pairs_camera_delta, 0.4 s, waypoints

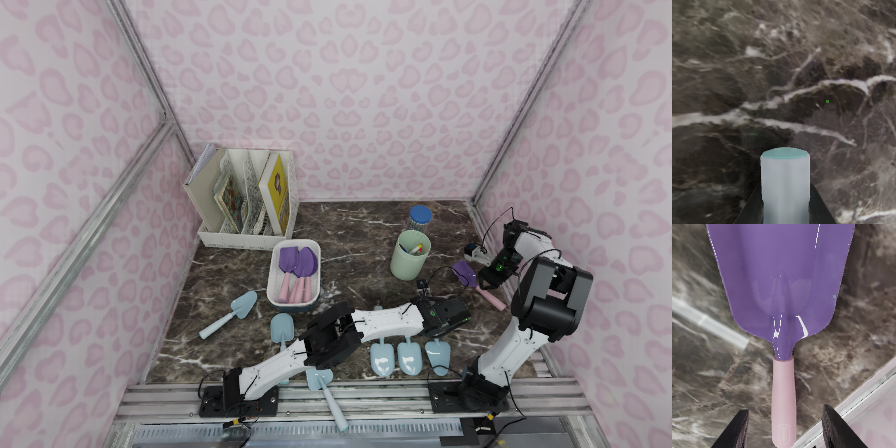R 500 192 923, 0 64 77, 80 -46 38, 43. L 301 296 894, 32 21 92, 93 -25 -26, 24. Camera 894, 1 -64 -77

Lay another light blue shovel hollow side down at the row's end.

R: position x=-2 y=+7 z=+10 rotation rx=+0.3 ry=-0.2 rz=+0.1 grip=+1 | L: grip=+17
